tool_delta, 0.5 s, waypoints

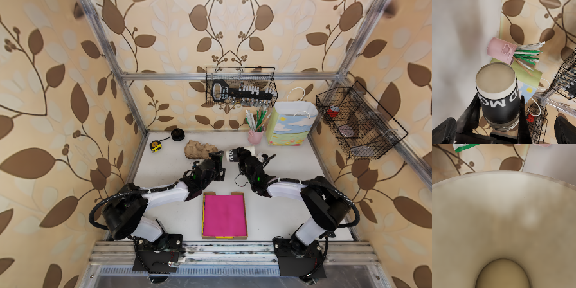R 119 739 554, -24 29 93, 19 95 -25, 78. L 25 710 497, 49 34 80, -9 -90 43, 90. Camera 899, -1 76 65, 100 1 0

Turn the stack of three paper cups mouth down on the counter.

R500495506500503507498 L492495506499500499501
